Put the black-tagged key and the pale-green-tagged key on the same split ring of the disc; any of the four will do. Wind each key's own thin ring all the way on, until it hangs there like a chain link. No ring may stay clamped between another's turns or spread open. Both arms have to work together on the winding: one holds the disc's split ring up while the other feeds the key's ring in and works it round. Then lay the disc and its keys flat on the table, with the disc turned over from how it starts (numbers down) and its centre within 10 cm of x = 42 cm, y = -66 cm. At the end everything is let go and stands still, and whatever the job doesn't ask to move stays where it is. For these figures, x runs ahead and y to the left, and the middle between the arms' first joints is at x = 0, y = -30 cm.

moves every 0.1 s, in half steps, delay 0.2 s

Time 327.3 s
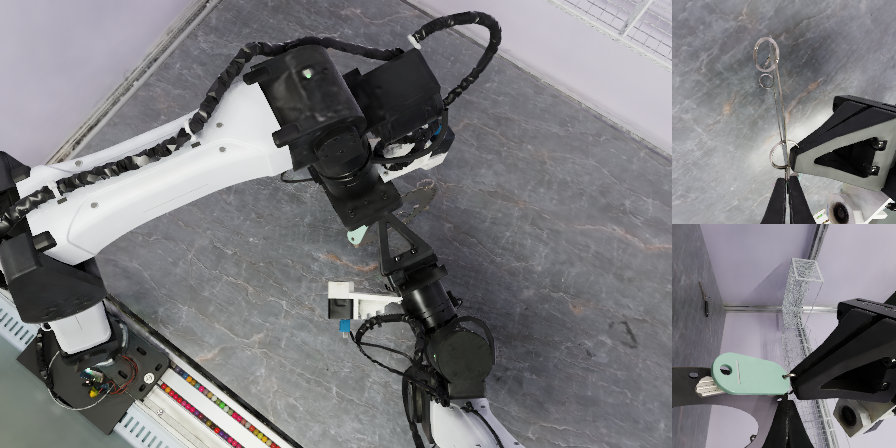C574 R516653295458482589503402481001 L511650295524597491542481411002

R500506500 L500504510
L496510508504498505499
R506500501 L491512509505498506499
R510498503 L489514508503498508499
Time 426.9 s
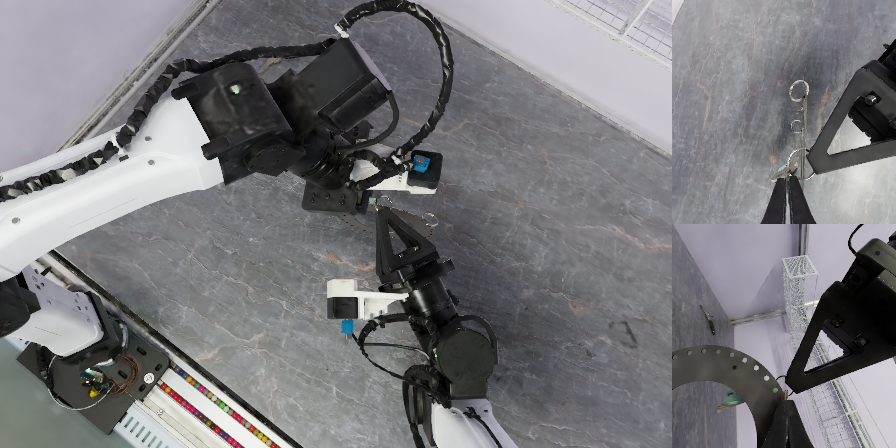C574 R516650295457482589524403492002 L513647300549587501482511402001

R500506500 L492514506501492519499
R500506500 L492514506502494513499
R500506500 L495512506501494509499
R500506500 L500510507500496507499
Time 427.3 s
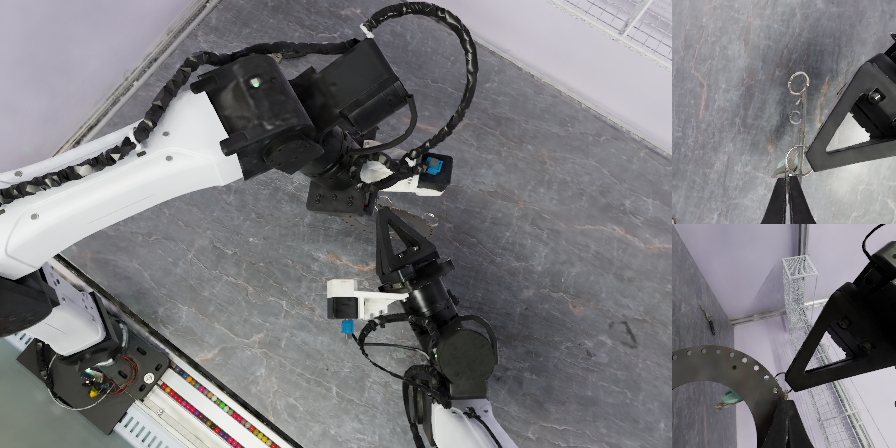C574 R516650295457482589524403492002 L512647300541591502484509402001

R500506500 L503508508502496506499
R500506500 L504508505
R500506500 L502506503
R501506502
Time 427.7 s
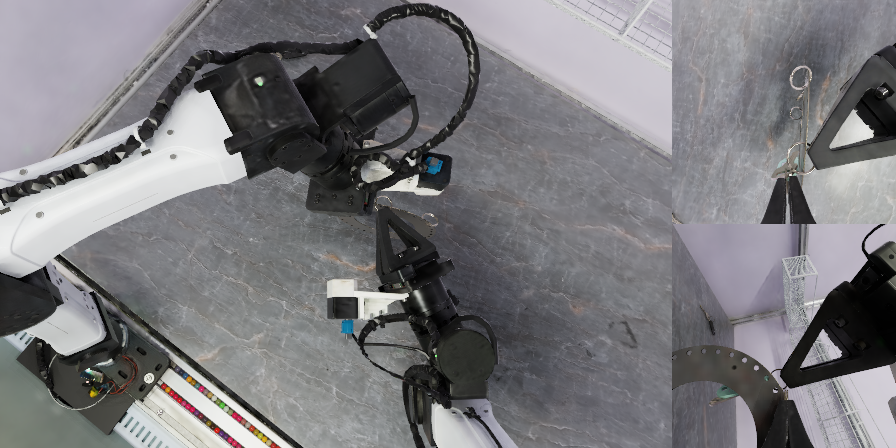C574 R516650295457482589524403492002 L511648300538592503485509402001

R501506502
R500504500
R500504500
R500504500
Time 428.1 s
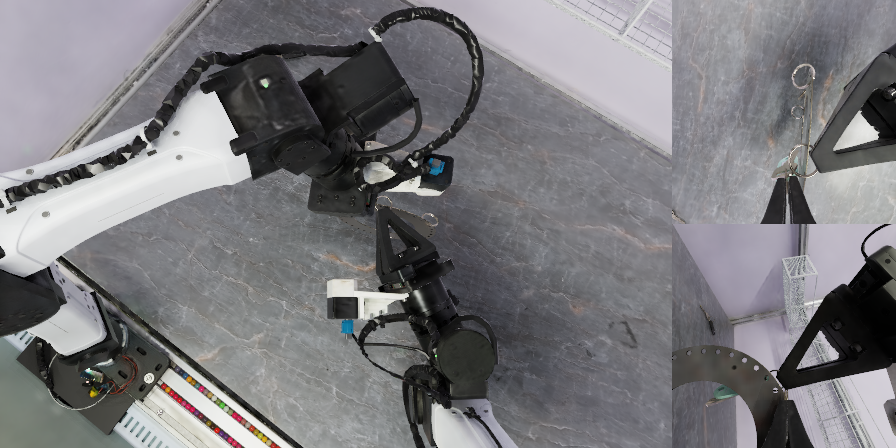C574 R516651295457482589524403492002 L512649301537593503485510402001

R501506502 L502498499
R501508502 L503498498499500498499
R498510501497500500499 L503498498
R498510501 L502500496496502498499
R498510501 L502500496
R501510502 L502500496
R501510502 L502500496
R500510503
R498510501
R498510501
R501508502
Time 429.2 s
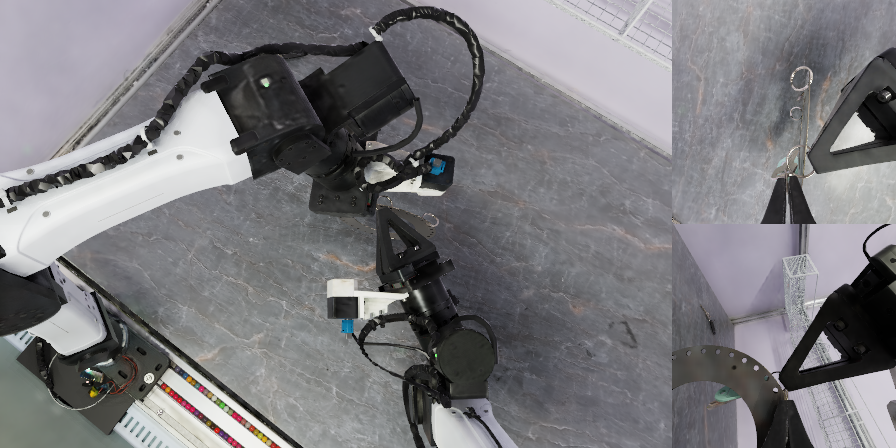C574 R516651295457482589524403492002 L512649300538593502485509401001

R500508500
R498508501
R498506501
R500506500
hold
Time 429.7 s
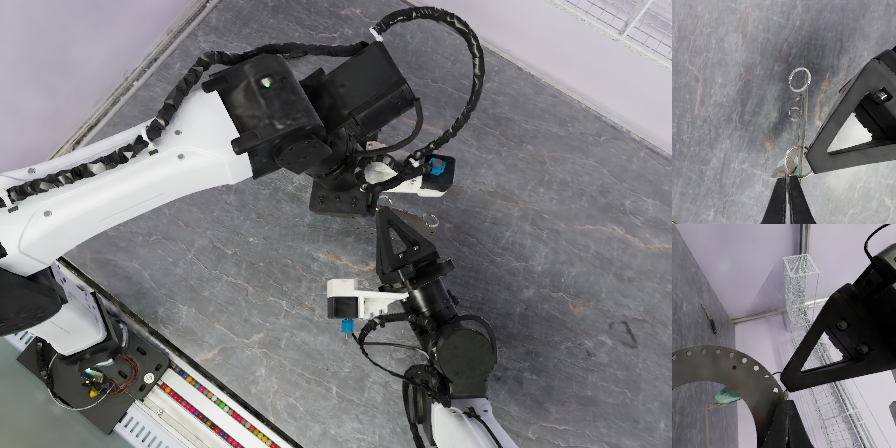C574 R516651295458483589524403493001 L512649300538593502485508401001

R499496498
R499496498
R500496500
R500496500
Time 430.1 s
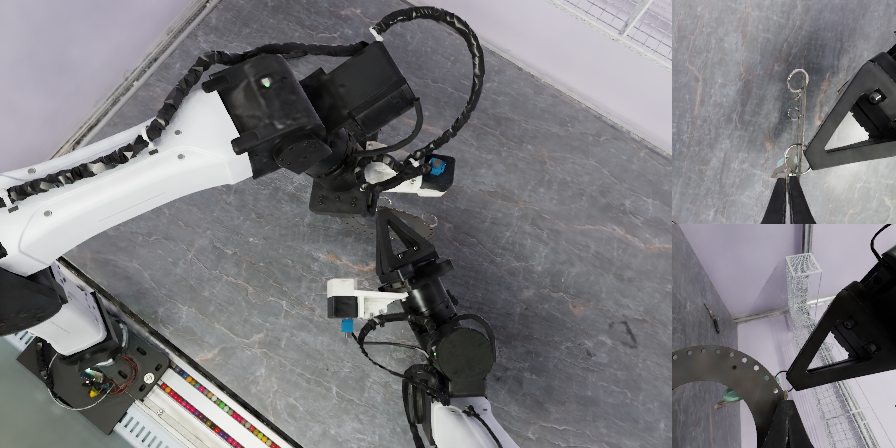C574 R516652296458484589524403494001 L512649300538592502485508401001

R499496498
R499496498
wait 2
L502500499
hold
L503502500
L503504500
L503504500
L503504500
L503504500
L503504500
L503504500
L502504499
L500504500
L500504500
L500504500
L500504500
L499504498
L499504498
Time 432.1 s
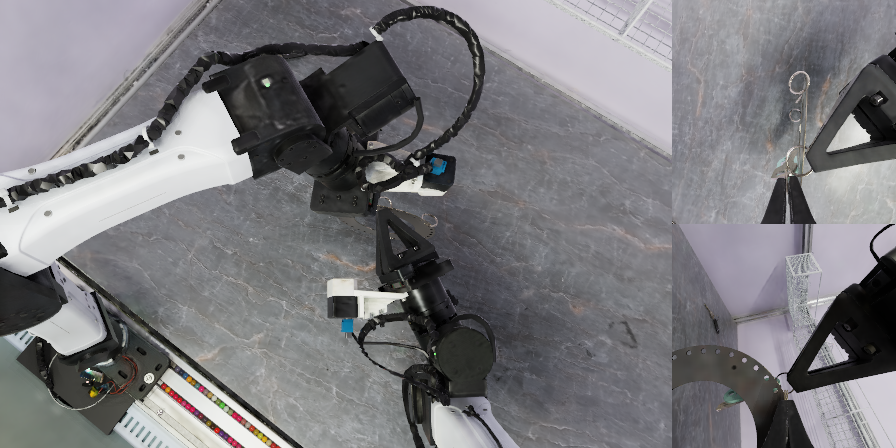C574 R516652296458484589524403494001 L513649300539592502485509402001

L499504498
L498504497
L498506497
L496508495
L498506497
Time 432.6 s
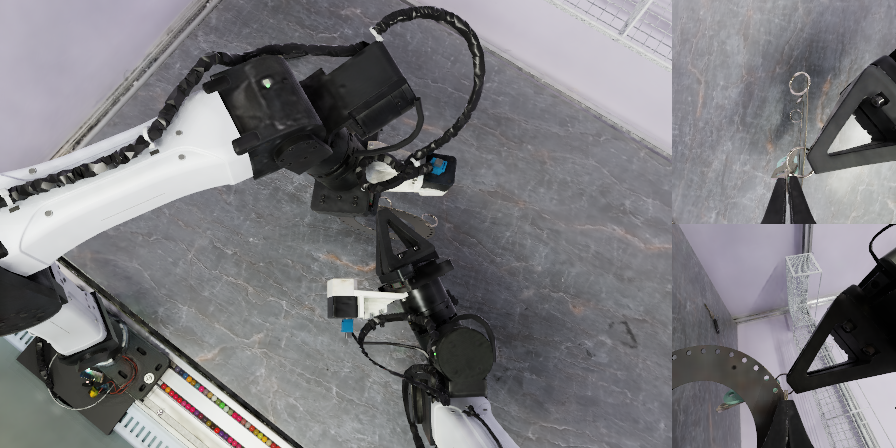C574 R516652296458484589524403494001 L513649300539592502485509402001

L498502497
L495500496
R500496500 L495500496
R500496500 L495500496
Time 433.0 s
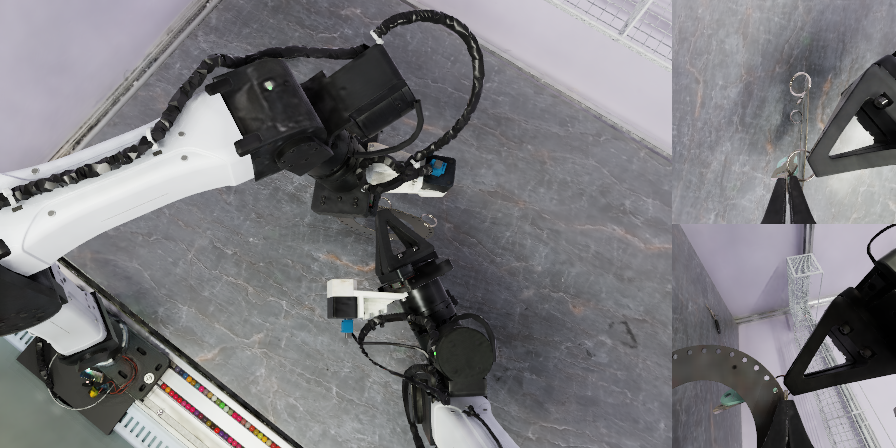C574 R515653295457484589524403494001 L513650300539592502485509402001

R500496500 L495500496
R503496500 L495500496
R503496500 L495500496
R503496500 L495500496
L496498495
L496498495
L496498495
L496498495
L494498495
L492498493
L492498493
L494498495
L503492500
L506490505502498493499
R498506501 L507488510504498492499
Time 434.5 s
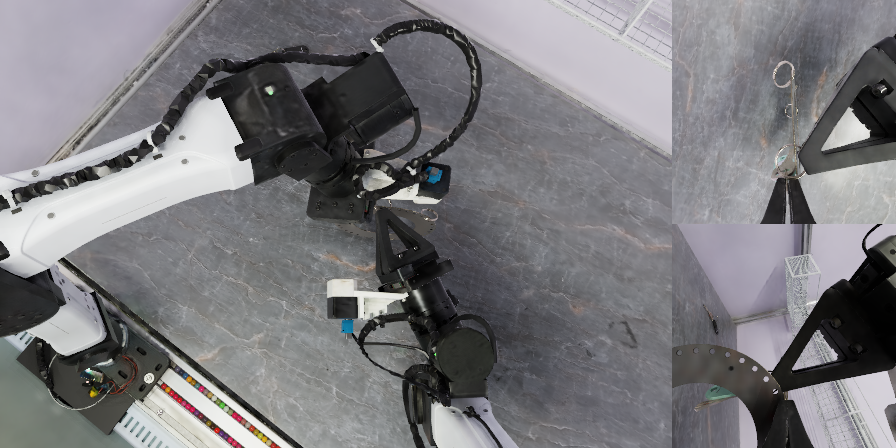C574 R516651295457483589524403493001 L511651299536593501484507401001

R498506501 L507488510504498495499
R500506503 L509490509504500495499
R501506502 L509492509
R501506502 L509494509
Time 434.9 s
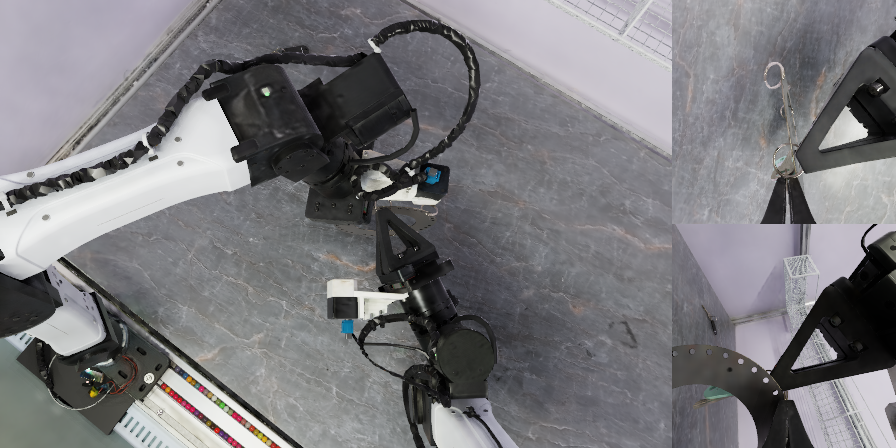C574 R516651295457483589524403493001 L511651298536593501484507401001

R501506502 L506494508
R501506502 L505494506
R498506501 L505494504
R498506501 L504496502
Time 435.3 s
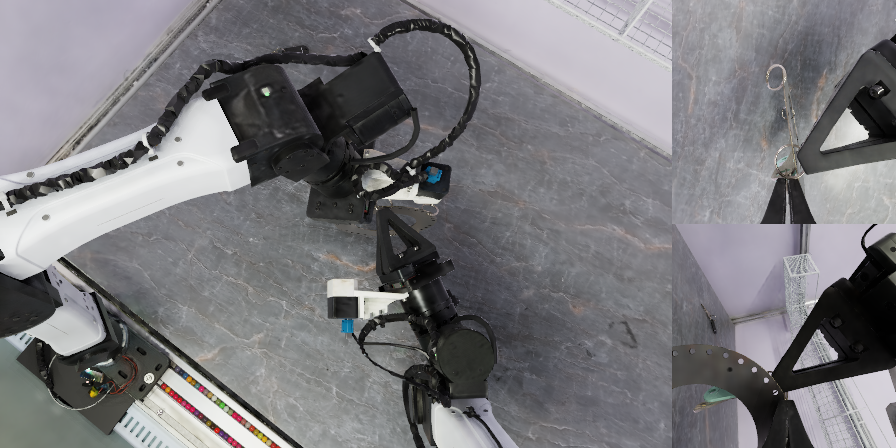C574 R516651295458483589524403493001 L511651299537593501484508402001

R497506500 L504498502
R498506501
R498506501
R498506501 L499500506
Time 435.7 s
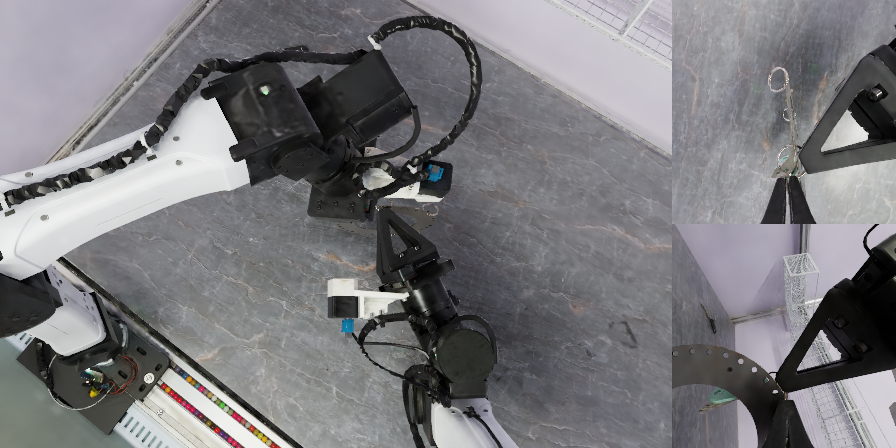C574 R516651295458483589524403493001 L512650299538592502485508402001

R498506501 L497498510
R498506501 L503498510
R498506501 L508498511
R498506501 L506502505
R497506500 L501514502
R498506501 L496522498496502508499
R498506501 L496522498496502508499
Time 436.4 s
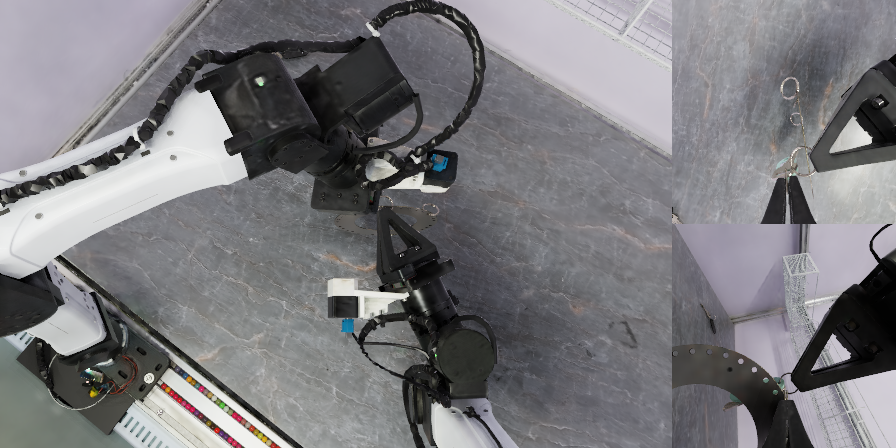C574 R516651295458483589524403492001 L513647301541591504485511402002

R500506500 L496522498496502508499
R500504500 L496520498495502506499
L493518498496500505499
L493512498
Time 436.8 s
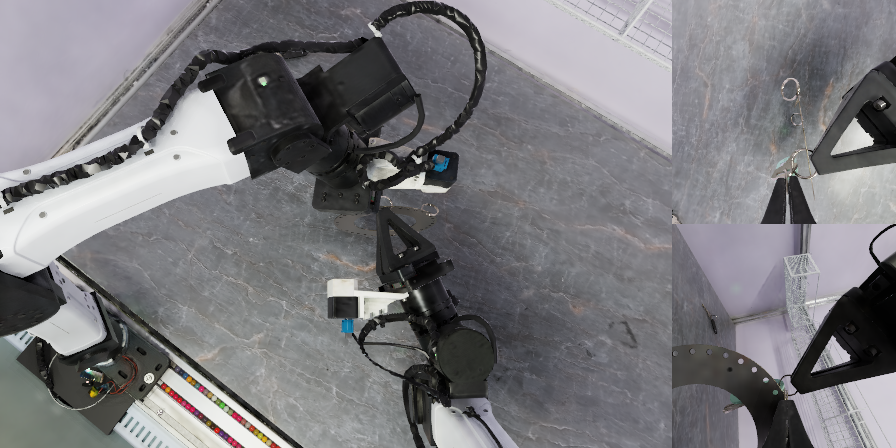C574 R516651295457483589524403493001 L513647301540591503485510402002

L493508498
L493508498
L493508498
L493508498
L494504499
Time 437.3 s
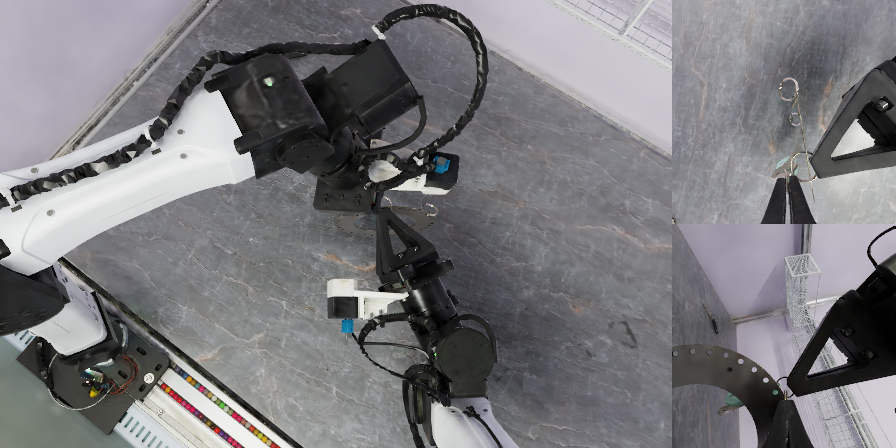C574 R516652295457483589524403493001 L513649301539592503485509402002

hold
hold
hold
hold
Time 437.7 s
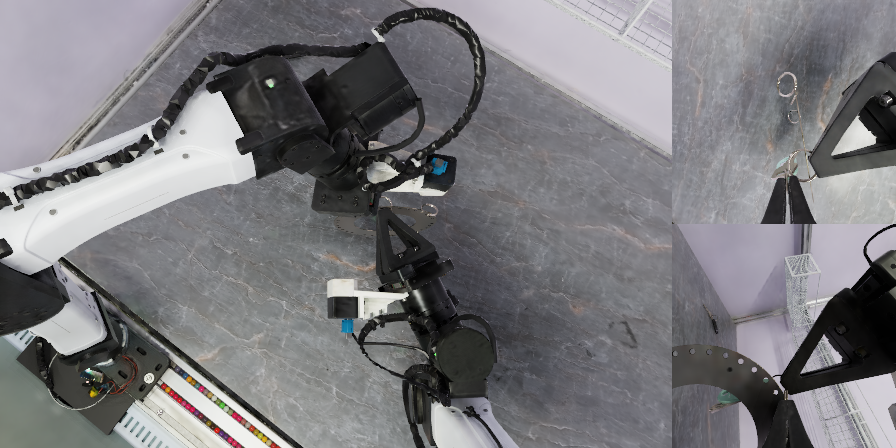C574 R516652295457483589524403493001 L513650301538592502485508402002

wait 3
L499498498
L499498496
L499498496
L500494497
L500494497
L500492497
L500492497
